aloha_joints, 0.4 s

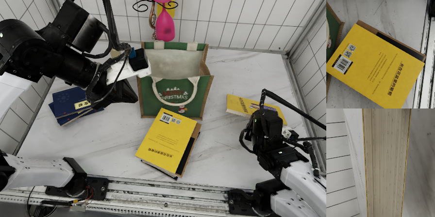R joints 19 43 15 -4 28 107, 271 -294 108, 86 -20 -48, -46 11 -88, 13. L joints -38 69 98 -85 25 31, 146 102 340, 13 -64 -76, -98 -22 1, 0. Camera -137 5 742, 54 5 -84, 9 -100 1
[-0.662, 1.211, 1.704, -1.480, 0.439, 0.544, 0.00, 0.331, 0.752, 0.259, -0.073, 0.494, 1.872, 0.14]

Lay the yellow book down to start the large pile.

[-0.653, 1.316, 1.360, -1.251, 0.249, 0.590, 0.00, 0.315, 0.873, 0.160, 0.112, 0.436, 1.871, 0.36]
